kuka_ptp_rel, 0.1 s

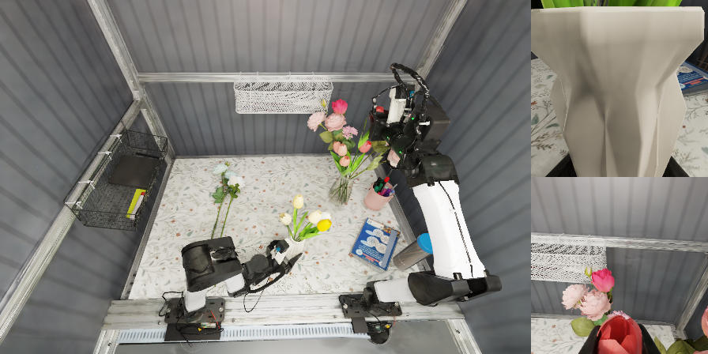R joints 3 81 105 -30 1 -1, 419 -280 511, 99 5 -11, 5 -100 2, 27. L joints -68 107 17 82 -13 -2, 180 -45 94, 57 -81 -14, -82 -57 0, 61. Camera -122 65 891, 63 -2 -78, -3 -100 0

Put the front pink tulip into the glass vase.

R: PTP_REL {A1 0.24, A2 -2.48, A3 -6.55, A4 4.59, A5 0.07, A6 -0.51}
R: GRIP(0.0)
L: PTP_REL {A1 1.99, A2 0.19, A3 0.17, A4 -0.40, A5 5.31, A6 0.71}
L: GRIP(44.4)
